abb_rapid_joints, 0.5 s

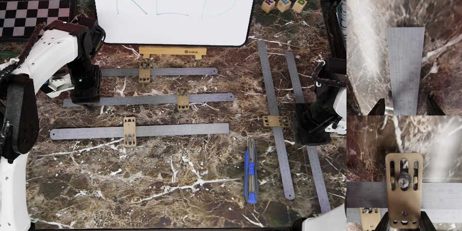R joints -10 97 59 -54 -1 76, 268 -350 51, -3 1 -100, -100 -5 3, 31. L joints -15 132 101 -68 2 -108, 384 189 17, -16 -1 -99, 99 3 -16, 48. Camera 3 -14 839, 38 -2 -93, -1 -100 2
T_ROB_R: MoveAbsJ [-10.0,96.5,58.8,-53.7,-0.7,76.3], vmax, fine, tool0;
T_ROB_R: g_MoveTo 31.3;
T_ROB_L: MoveAbsJ [-14.6,132.0,101.4,-68.2,2.3,-107.7], vmax, fine, tool0;
T_ROB_L: g_MoveTo 48.4;

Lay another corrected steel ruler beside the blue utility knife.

T_ROB_R: MoveAbsJ [-10.6,97.5,55.1,-47.9,-0.6,76.7], vmax, fine, tool0;
T_ROB_R: g_MoveTo 0.0;
T_ROB_L: MoveAbsJ [-14.6,132.4,101.6,-68.4,2.1,-107.8], vmax, fine, tool0;
T_ROB_L: g_MoveTo 47.4;
